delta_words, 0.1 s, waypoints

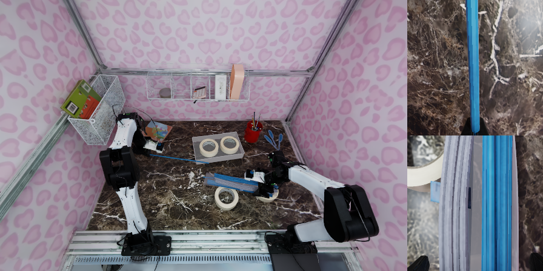R 258 813 351, -48 87 8, 17 0 99, 89. L -290 749 492, 15 99 -8, -16 -5 -99, 3. Camera 871, 0 77 64, 100 0 0

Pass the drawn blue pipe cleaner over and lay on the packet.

R up 35 away 10 tipleft 1 open 1 L right 39 down 1 near 1 cw 1 close 3
